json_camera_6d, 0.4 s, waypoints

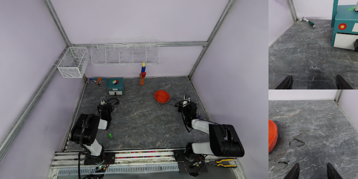R 410 119 922, 15 -40 91, 99 7 -13, 40. L -255 125 928, -35 -46 82, 94 -20 29, 67. Camera 873, 0 -63 -78
{"right": {"position": [0.410, 0.119, 0.922], "rotation": [0.011, -0.915, -0.403, 0.989, 0.071, -0.133], "gripper": 0.040}, "left": {"position": [-0.255, 0.125, 0.928], "rotation": [-0.031, -0.865, -0.501, 0.936, -0.201, 0.289], "gripper": 0.067}}

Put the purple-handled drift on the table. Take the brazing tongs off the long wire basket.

{"right": {"position": [0.476, 0.167, 0.869], "rotation": [0.220, -0.975, 0.023, 0.963, 0.214, -0.166], "gripper": 0.040}, "left": {"position": [-0.118, 0.042, 0.937], "rotation": [0.015, -0.691, -0.722, 0.967, -0.173, 0.186], "gripper": 0.066}}
